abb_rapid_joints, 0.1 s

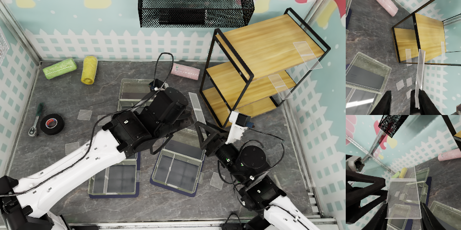R joints 30 52 24 22 -3 44, 290 -125 248, 83 55 -9, 34 -63 -70, 43. L joints -54 99 98 -40 -8 -68, 315 -68 273, 56 -50 -66, 11 -75 66, 39. Camera -5 -3 863, 47 -5 -88, -2 -100 4
T_ROB_R: MoveAbsJ [29.7,51.6,24.3,22.3,-3.4,44.2], vmax, fine, tool0;
T_ROB_R: g_MoveTo 43.5;
T_ROB_L: MoveAbsJ [-53.5,99.1,97.6,-39.7,-7.6,-67.6], vmax, fine, tool0;
T_ROB_L: g_MoveTo 38.9;

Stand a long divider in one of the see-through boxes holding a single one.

T_ROB_R: MoveAbsJ [30.0,51.2,24.3,24.2,-2.7,45.0], vmax, fine, tool0;
T_ROB_R: g_MoveTo 0.0;
T_ROB_L: MoveAbsJ [-53.2,98.3,98.8,-38.7,-7.7,-67.6], vmax, fine, tool0;
T_ROB_L: g_MoveTo 39.9;
